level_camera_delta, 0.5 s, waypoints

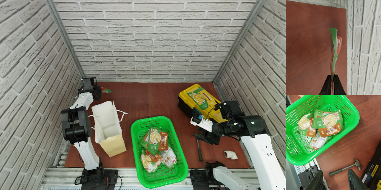R 271 629 269, -49 85 22, 42 1 91, 40. L -326 754 642, -6 72 69, 11 -69 72, 3. Camera 883, 0 78 63, 100 0 0

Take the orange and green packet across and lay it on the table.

R500500500500500500499 L487537501499495501497
